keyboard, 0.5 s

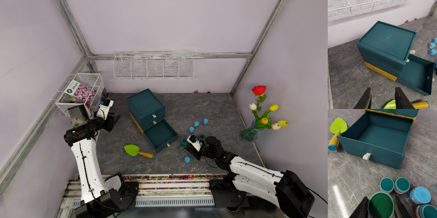R 158 796 337, -70 54 47, 55 -1 83, 32. L -244 560 402, 40 51 76, 89 -1 -46, 34. Camera 891, 1 78 62, 100 -1 0

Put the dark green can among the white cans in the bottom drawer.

R> a75 r61 w56 i3 e12 j3 x6
